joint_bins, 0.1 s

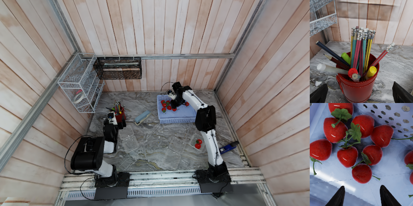R joints 19 140 129 -64 0 -15, 509 -137 74, 23 8 -97, 54 -84 6, 53. L joints 0 89 14 65 -3 -4, 377 316 130, 98 6 -17, 7 -100 4, 94. Camera -125 51 900, 63 -2 -78, -3 -100 -1

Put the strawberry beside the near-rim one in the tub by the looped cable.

128 130 125 132 128 128 145 128 128 128 128 128 128 255
